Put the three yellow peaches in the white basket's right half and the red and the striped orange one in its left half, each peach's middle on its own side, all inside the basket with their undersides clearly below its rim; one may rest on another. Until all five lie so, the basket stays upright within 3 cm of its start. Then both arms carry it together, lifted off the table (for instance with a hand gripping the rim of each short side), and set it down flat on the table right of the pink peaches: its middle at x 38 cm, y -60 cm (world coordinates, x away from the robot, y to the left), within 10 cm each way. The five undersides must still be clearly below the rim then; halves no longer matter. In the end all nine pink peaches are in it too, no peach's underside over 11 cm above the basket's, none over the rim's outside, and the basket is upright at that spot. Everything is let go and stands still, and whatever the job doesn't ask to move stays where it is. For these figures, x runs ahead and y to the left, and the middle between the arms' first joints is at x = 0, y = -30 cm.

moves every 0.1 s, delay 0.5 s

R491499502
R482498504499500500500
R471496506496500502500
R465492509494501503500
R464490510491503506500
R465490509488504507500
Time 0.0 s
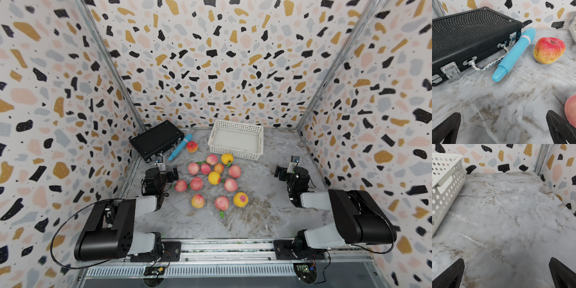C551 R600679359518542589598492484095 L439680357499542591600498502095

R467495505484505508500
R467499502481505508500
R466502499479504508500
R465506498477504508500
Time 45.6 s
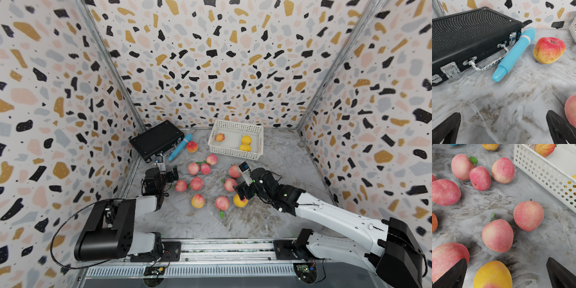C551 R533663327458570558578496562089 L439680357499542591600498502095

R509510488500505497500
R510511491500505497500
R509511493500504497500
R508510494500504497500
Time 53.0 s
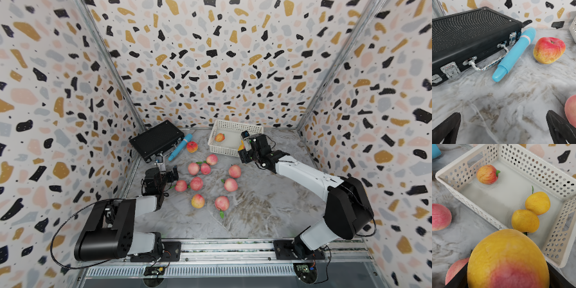C551 R541658371480569570589483541069 L439680357499542591600498502095

R506506549504503498490
R507507550504503497490
R506509549504503497490
R507510549504504497490
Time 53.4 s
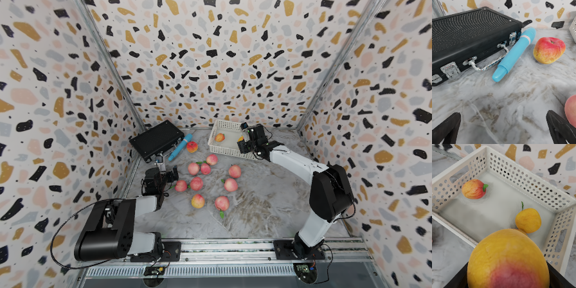C551 R541658384483567572591481538069 L439680357499542591600498502095

R508515547504504496490
R509518546503504496490
R510523543502504496490
R510525542502503497490
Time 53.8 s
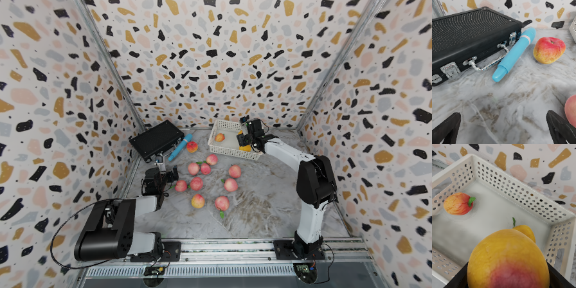C551 R542660400487565575592479534069 L439680357499542591600498502095

R510530539502503497490
R510534537501502497490
R508538532501502497490
R507538527
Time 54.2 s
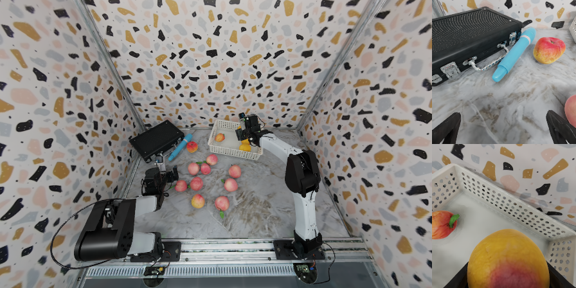C551 R543664414491563577593477530069 L439680357499542591600498502095

R506530519
R505524516
R505518515
R504516515504500500490
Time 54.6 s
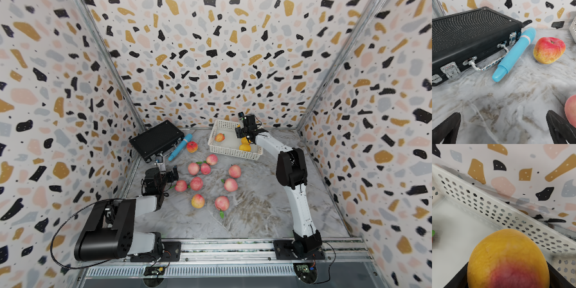C551 R544671424494562579593475527069 L439680357499542591600498502095

R504516514503500500490
R504516512
R504516510
R504517507501500499514
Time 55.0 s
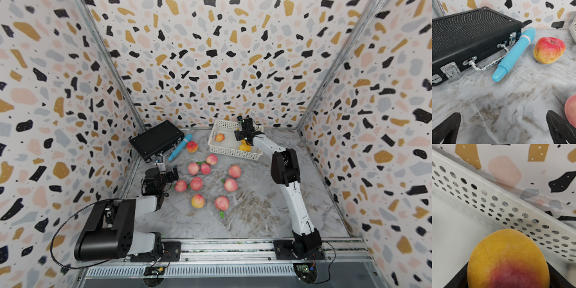C551 R545683429496564577593474527069 L439680357499542591600498502095

R504517506500500499512
R505517505500500499510
R505516505
R505517504
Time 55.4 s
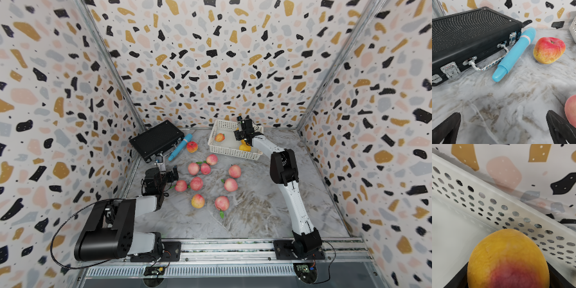C551 R545684431495562578593474526069 L439680357499542591600498502095

R505517504
R504511503
R504506503
R504506503
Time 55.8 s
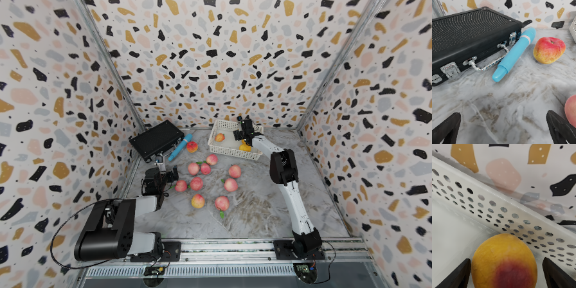C551 R544684432495561579593474526080 L439680357499542591600498502095

R504506503
R504506503
R504506503
R504506503
R504506503
R504506503
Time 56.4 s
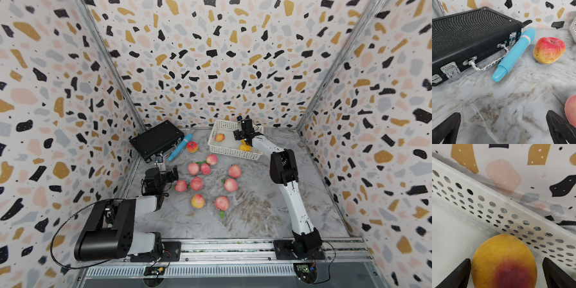C551 R544684432495561579593474526080 L439680357499542591600498502095

R504506503
R504506503
R504506503
R503506503
R502507502
R501507500
R501507499
R501507499
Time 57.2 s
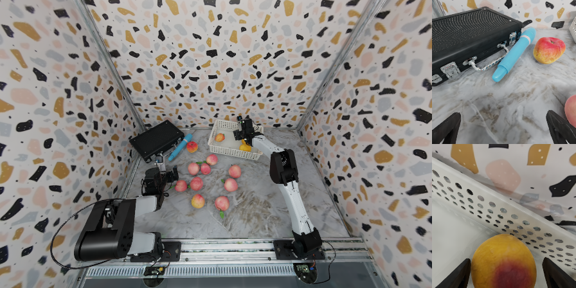C551 R545684432495561579593474526080 L439680357499542591600498502095

R501507499
R501507499
R501507499
R501507499
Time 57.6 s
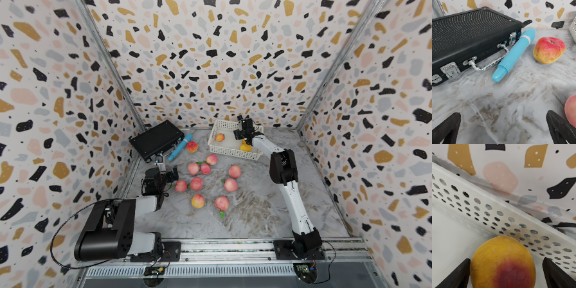C551 R545684433496560580593473525080 L439680357499542591600498502095

R501506499
R500506499
R500505499
R500505499
R500505499
R500505498
R499490492 L501488501
R498476485 L503476502
R502464479497501501500 L508475510
R506450475497503502500 L514480517
R506443479499504504500 L515497515497499500500
R511438480498508508494 L517507517493497500500
R518439480495512511494 L518508523493496501500
R526447478492515512484 L521505529492495501500
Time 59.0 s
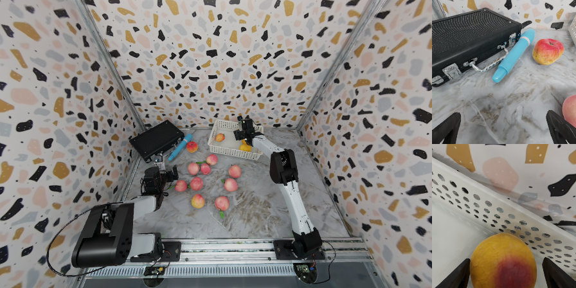C551 R546685432496562578593473526080 L440676358499541591600498502095

R532449477490517514487 L520505530491494502500
R535453473490518515481 L519505529490493502500
R534456471489518516488 L518506528489493503500
R533464469489517516490 L517508526488493503500
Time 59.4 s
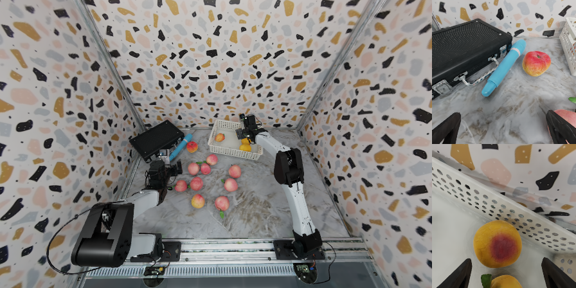C551 R548676426498567574594476525077 L446672364501542591600499499095

R531469470490516516495 L517509525488493504500
R519473475493511512500 L509510514490494503500
R515478478495510511500 L508510512490495503500
R510480482496509511500 L506510510490495503500
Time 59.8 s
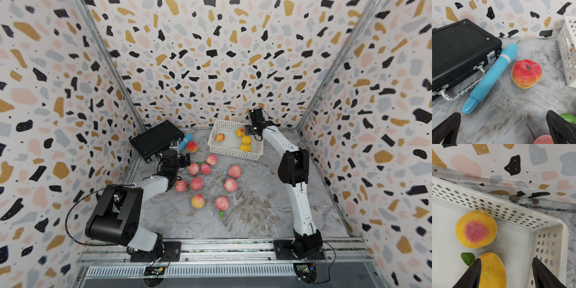C551 R557670423502575566598486513057 L454671374500546589600500500095

R510481483497508510500 L509507514491495503500
R508479486499507509500 L507507509493496502500
R505481489501505507500 L503510505494497502500
R500483491502504506500 L500511504495497502500
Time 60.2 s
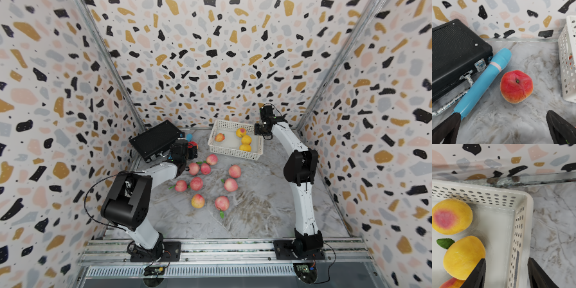C551 R571668416505584554600497495047 L462671384495553585600503504095

R497484494503502505500 L501510506496497502500
R497482498504502504500 L502508506496497502500
R498480500505502504500 L502507506497498501500
R499480500506502504500 L502506506497498501500
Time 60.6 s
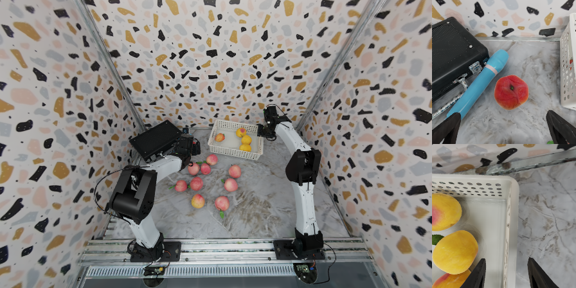C551 R575670414503588548599503488047 L465670389493557582600504505095

R500483500505502504500 L502507506497498501500
R499482499505502504500 L501507505497498501500
R498475501506502504500 L500507502498498501500
R497474501506501503500 L500506500
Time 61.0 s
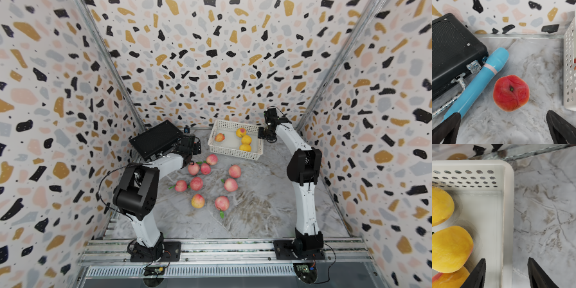C551 R576674412503590544599504486047 L466672391492559580600505506095

R496473501506501503500 L500506500
R496473501506501503500 L500505500
R496473501506501503500 L499505500
R496473501506501503500 L499506500
